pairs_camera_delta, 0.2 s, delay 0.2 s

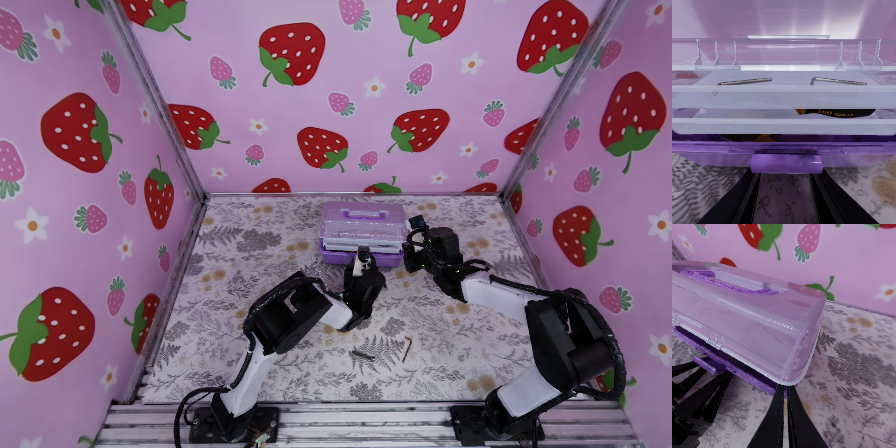R 205 65 929, -34 -26 90, 92 -30 26, 5. L 78 117 979, 7 -54 84, 100 5 -5, 45. Camera 880, -1 -64 -77

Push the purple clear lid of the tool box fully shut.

R: position x=-14 y=+27 z=+17 rotation rx=+5.0 ry=-6.2 rz=-4.4 grip=-1 | L: position x=+0 y=+0 z=+0 grip=-13
